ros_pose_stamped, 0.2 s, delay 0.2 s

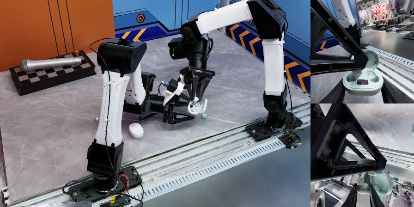R 126 -55 126, -65 38 -66, -20 -92 -34, 19. L 128 -43 74, -57 -82 -8, -81 57 -16, 58. Camera -623 446 790, 71 -34 -61, -42 -91 0
right_pose: {position: {x: 0.1256, y: -0.0548, z: 0.1262}, orientation: {x: -0.910, y: 0.028, z: 0.363, w: 0.200}}
right_gripper: {position: 0.0193}
left_pose: {position: {x: 0.1279, y: -0.0432, z: 0.0741}, orientation: {x: 0.288, y: -0.674, z: 0.362, w: 0.575}}
left_gripper: {position: 0.0578}

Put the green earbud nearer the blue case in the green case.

right_pose: {position: {x: 0.1069, y: -0.0492, z: 0.1217}, orientation: {x: -0.888, y: 0.024, z: 0.408, w: 0.212}}
right_gripper: {position: 0.0146}
left_pose: {position: {x: 0.1250, y: -0.0448, z: 0.0665}, orientation: {x: 0.303, y: -0.670, z: 0.345, w: 0.582}}
left_gripper: {position: 0.0469}
